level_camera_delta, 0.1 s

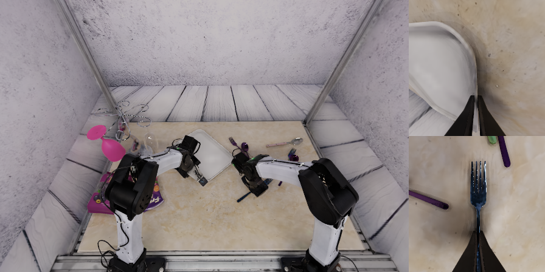R 234 784 365, 29 95 14, 53 -4 -85, 5. L -62 776 461, 19 94 30, -71 34 -62, 4. Camera 800, 0 75 66, 100 1 0

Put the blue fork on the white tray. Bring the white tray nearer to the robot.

R494437503502500503495 L499464498500500499496
